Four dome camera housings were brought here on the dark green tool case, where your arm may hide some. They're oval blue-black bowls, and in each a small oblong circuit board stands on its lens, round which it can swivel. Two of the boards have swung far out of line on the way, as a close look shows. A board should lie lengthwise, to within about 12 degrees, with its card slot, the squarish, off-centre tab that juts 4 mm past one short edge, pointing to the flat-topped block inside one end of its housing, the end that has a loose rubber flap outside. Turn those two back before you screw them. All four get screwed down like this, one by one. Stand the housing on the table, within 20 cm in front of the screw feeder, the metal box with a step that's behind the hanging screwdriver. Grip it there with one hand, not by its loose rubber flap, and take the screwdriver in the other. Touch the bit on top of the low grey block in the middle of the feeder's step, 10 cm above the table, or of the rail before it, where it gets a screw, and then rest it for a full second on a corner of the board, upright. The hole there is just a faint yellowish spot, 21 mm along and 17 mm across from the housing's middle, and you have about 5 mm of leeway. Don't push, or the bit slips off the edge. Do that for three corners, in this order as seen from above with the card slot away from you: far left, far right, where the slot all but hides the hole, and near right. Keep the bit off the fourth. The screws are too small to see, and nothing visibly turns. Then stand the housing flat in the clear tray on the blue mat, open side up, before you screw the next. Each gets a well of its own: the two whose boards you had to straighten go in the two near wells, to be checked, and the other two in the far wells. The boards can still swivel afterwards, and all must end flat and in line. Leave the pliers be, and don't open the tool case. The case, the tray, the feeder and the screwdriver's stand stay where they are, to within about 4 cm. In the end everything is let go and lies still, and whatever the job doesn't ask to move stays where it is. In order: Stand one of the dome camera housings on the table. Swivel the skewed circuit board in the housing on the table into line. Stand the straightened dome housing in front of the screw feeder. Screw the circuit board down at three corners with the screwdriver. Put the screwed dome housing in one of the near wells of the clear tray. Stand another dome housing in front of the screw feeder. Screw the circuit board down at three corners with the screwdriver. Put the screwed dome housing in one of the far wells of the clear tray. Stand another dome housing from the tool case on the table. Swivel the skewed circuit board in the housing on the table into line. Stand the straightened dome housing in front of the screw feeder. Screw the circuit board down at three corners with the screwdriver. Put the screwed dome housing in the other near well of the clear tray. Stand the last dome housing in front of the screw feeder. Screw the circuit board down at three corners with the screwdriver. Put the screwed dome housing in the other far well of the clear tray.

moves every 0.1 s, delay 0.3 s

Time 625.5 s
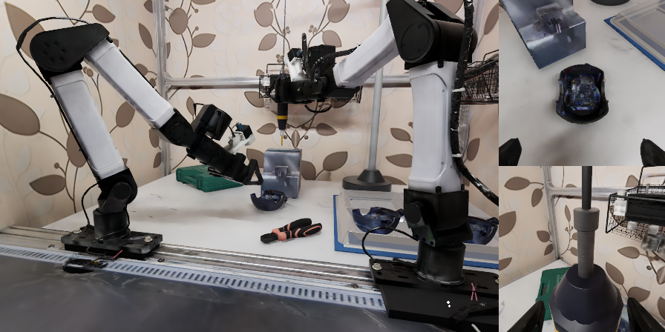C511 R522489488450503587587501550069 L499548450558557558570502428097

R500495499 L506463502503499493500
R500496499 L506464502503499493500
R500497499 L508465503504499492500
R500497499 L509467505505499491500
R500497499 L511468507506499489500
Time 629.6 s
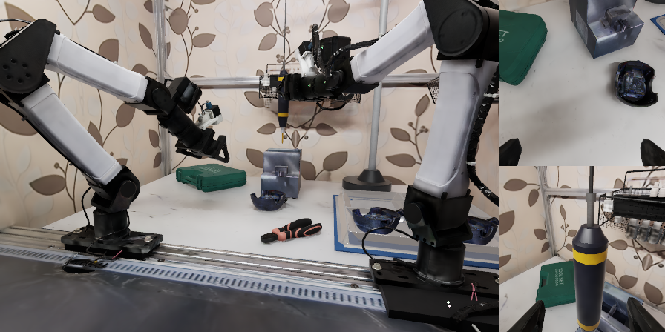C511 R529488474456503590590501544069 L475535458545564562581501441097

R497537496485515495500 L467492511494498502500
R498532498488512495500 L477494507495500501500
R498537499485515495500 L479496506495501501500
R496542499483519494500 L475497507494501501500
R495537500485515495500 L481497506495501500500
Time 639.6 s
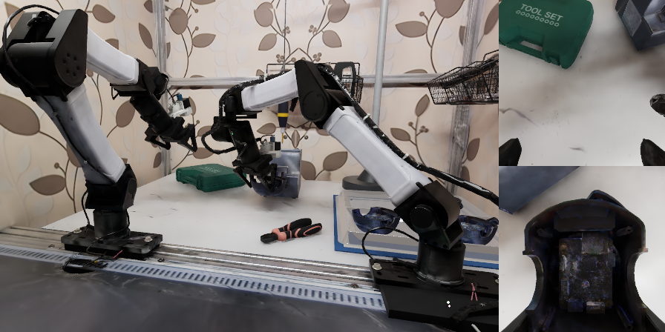C511 R510557460532591528569498427076 L451530468535572560587500450097

R514497500500503500490
R528494500500505500490
R541492499499508500490
R547492501500509500490
R546495502500509500490
R529502500499506500490
R528505499499505499490
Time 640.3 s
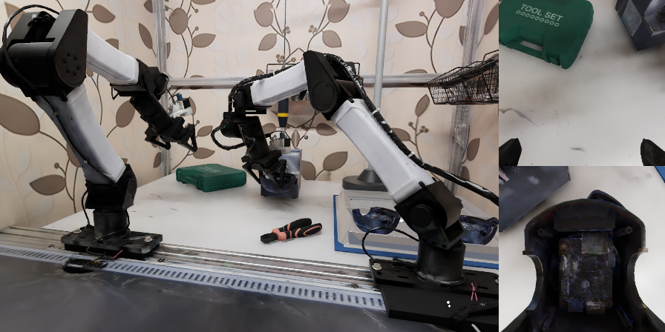C511 R518553460533591526564499424076 L451530468535572560587500450097

R532508499499506499490
R541508496498507499490
R532505499499506499490
R533504501500506500490
R534507501500505500490
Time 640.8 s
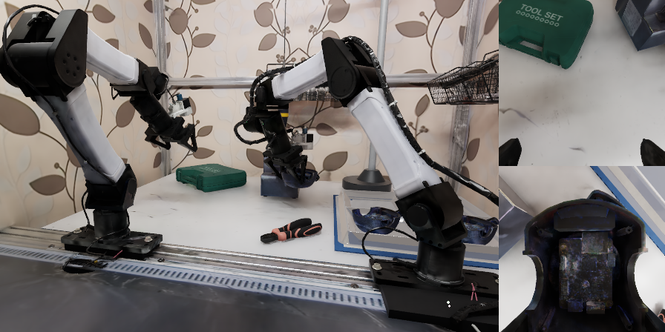C511 R533551460535591522556499417076 L451530468535572560587500450097

R540509498499506499490
R531508499498504499490
R532507501499504499490
R534509499498504499490
R541510497498505499490
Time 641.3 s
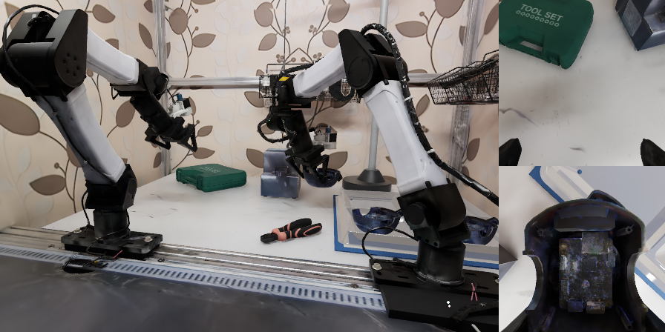C511 R548550460537591519546500411076 L451530468535572560587500450097

R532508498498504499490
R533510499498504499490
R533513499498504499490
R539516497498505499490
R530514498498503499490
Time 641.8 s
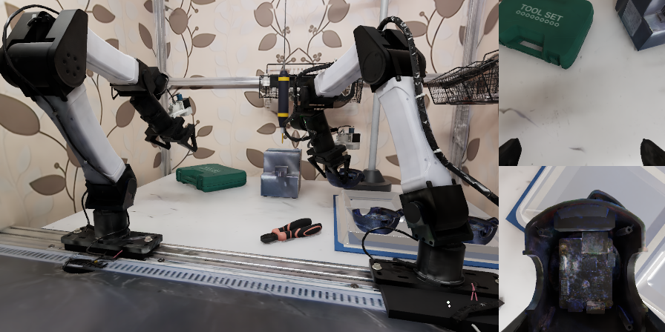C511 R563550460538591515536500407076 L451530468535572560587500450097

R527518499498503499490
R522521500499501499490
R522525499498501499490
R517520499
R511520501
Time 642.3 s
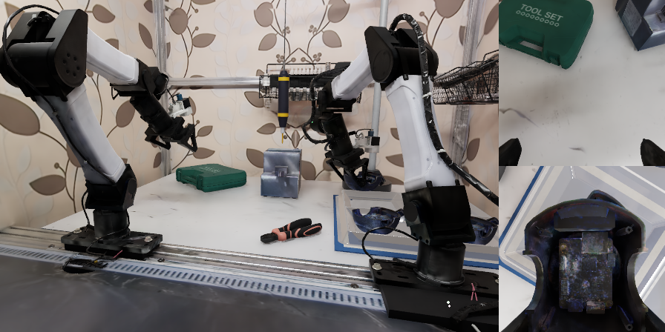C511 R575553460540591512528500404076 L451530468535572560587500450097

R504523500
R502526498498498499490
R502526497497498499490
R502523498497499499490
R502523498497498499490
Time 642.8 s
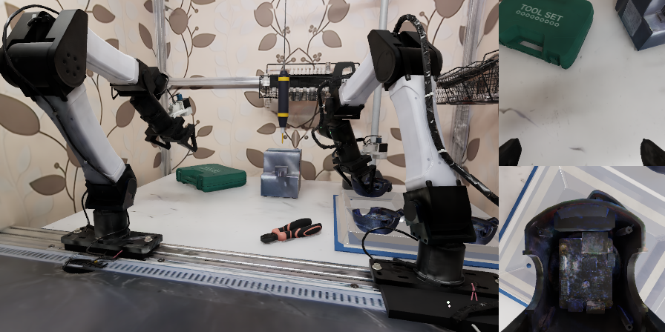C511 R581557460540591512526501403076 L451530468535572560587500450097

R501525497496498499490
R501528495495498499490
R501526495495498499490
R502526495495499499490
R502526494494499499490
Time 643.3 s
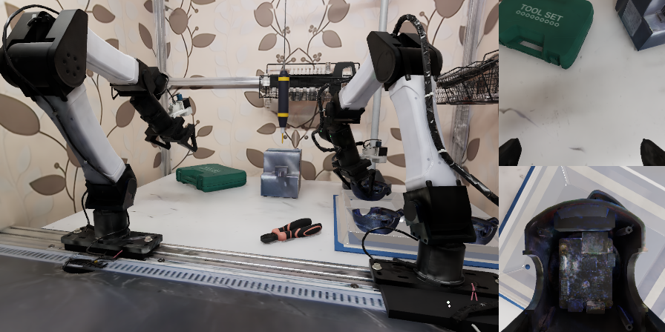C511 R581559461540591514526503403076 L451530468535572560587500450097

R502525494494499499490
R502525493494499499490
R502524493493499499522
R502524492493498499522
R502524493493499499516
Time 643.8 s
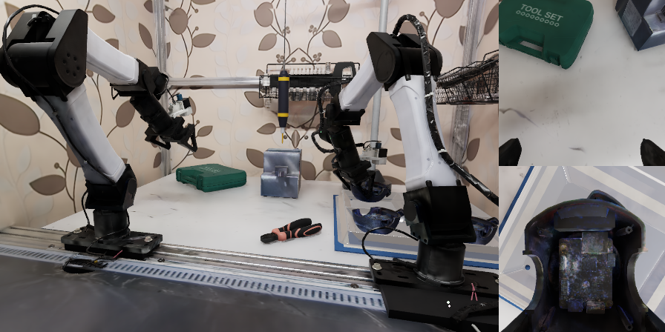C511 R581560461539591514526504403076 L451530468535572560587500450097

R502521493494499499500
R501514495496499499500
R500505498
hold
hold
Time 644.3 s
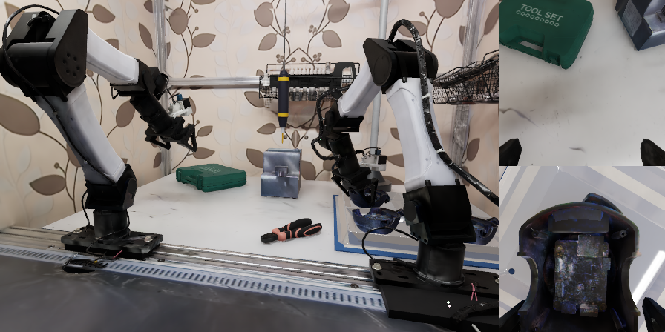C511 R581565460540591511526500404096 L451530468535572560587500450097

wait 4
R497494502
R494488504
R489474503
R484462502
R482449498
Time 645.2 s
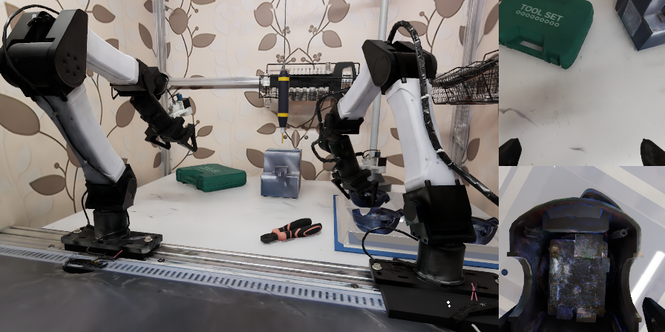C511 R581566460540591510527499404096 L451530468535572560587500450097

R484438493
R492435491
R497435489
R500453487
R500470487
